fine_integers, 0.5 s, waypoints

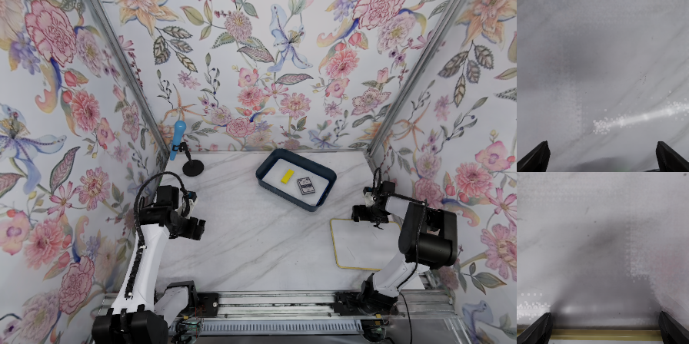R 331 -403 14, 29 -2 -96, -7 -100 0, 90. L 218 310 163, 33 -8 -94, -23 -97 0, 92. Camera -124 61 886, 64 0 -77, -1 -100 -1
33072,-40294,1416,30959,-1085,4617,8964,21835,30957,16258,30357,-3540,5340,9185

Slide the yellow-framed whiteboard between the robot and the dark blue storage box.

30873,-40079,1416,30964,-1156,4547,9064,21817,30931,16270,30341,-3541,5340,9214
